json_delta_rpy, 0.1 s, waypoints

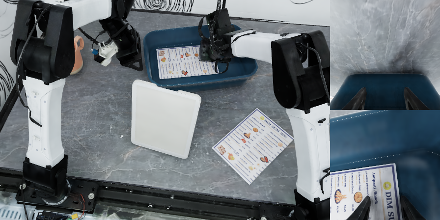R 532 -63 20, 59 15 -79, 12 -99 -11, 47. L 432 170 61, 6 -34 -94, 97 23 -1, 55. Camera -141 9 708, 52 7 -85, 13 -99 0

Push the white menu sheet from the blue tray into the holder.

{"right": {"position": {"x": -9.2, "y": 25.0, "z": -2.0}, "rotation": {"roll": 0.7, "pitch": -0.2, "yaw": 4.3}, "grip": 0.44}, "left": {"position": {"x": 0.6, "y": 0.9, "z": 1.2}, "rotation": {"roll": 0.3, "pitch": -0.1, "yaw": -0.1}}}
